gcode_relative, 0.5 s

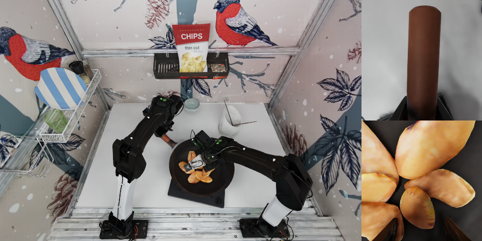R 276 -55 100, 29 13 -95, 84 44 32, 59. L 392 162 182, 20 29 -94, 80 -60 -2, 31. Camera -119 51 884, 64 0 -77, -1 -100 -1

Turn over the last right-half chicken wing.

T1 G91 G1 X-0.1 Y0.4 Z-0.7 A-0.4 B0.3 C0.2 S58.4
T2 G91 G1 X0.0 Y0.0 Z0.0 A0.0 B0.0 C0.0 S24.5
